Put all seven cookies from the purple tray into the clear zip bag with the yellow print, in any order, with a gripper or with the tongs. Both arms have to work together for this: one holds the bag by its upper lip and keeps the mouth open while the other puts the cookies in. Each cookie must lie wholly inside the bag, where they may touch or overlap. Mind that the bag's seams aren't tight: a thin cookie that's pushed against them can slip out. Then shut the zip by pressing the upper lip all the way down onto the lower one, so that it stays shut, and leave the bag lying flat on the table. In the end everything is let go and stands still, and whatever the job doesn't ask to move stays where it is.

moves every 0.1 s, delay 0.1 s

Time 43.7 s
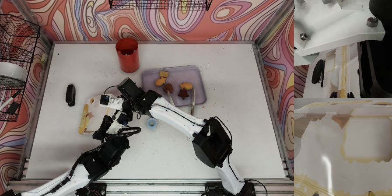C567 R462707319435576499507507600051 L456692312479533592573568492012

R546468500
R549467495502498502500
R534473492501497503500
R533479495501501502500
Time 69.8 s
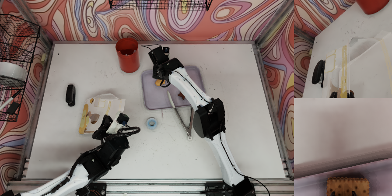C567 R518722377505589546600500490017 L456692312479532592574567493012

R507467487
R501467499504501501500
R500466502506501501500
R500466503507501501500
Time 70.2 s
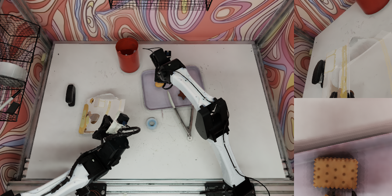C567 R521722372506592540600497491017 L456692312479532592574567493012

R500466503506501501500
R500467503506501501500
R499472504506501501500
R499479505505500501500
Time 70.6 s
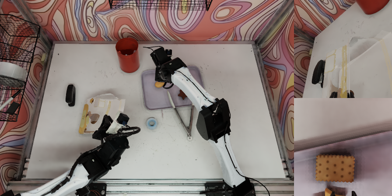C567 R521718372506591541599498490017 L456692312479532592574567493012

R498489504504500500500
R498497502
R498502501
R498503501
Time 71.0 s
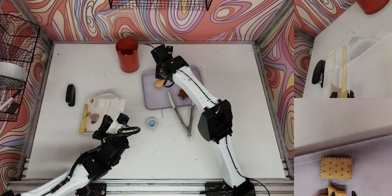C567 R521713372506589544599498490017 L456692312479532592574567493012

R499503502
R500503502
R500503501
R500503501
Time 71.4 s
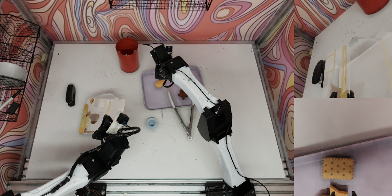C567 R521713373506589545599499490017 L456692312479532592574567493012

R500503500
R501503500
R501503500
R501503500
R501503500
R500503500
R500503500
R501503500
R499506503499500500518
R497509505499500500518
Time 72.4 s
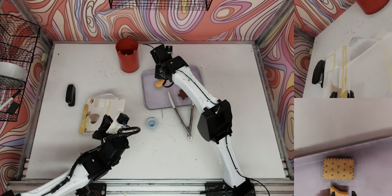C567 R520712373506589545599499490021 L456692312479532592574567493012

R496514507499500500530
R497523506497500499520
R499532502496500498518
R500534500496500498508
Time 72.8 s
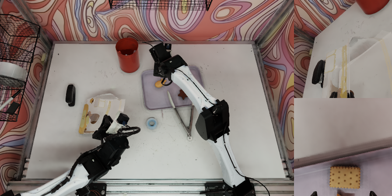C567 R518713376504588548599501490056 L456692312479532592574567493012

R502531499496500498500
R501526499497500499500
R502526498497500499500
R502528497497500499500
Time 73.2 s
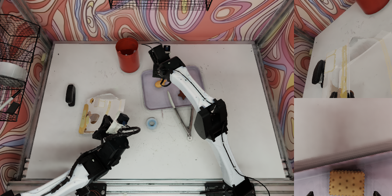C567 R518717377505588548599500490061 L456692312479532592574567493012

R503527497497500499500
R502523498
R501520499
R502520499
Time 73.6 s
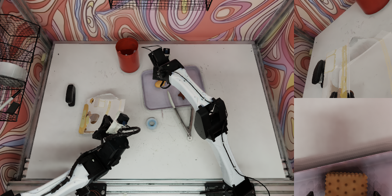C567 R518721376505588547599500490061 L456692312479532592574567493012

R502518498
R503517497497500499500
R502514497497500499500
R503514496497500499500
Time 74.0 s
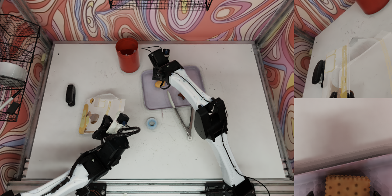C567 R518723377505588547599500490061 L456692312479532592574567493012

R503514496497500499500
R503514496497500499500
R502513497497500499500
R501511497
R501509498
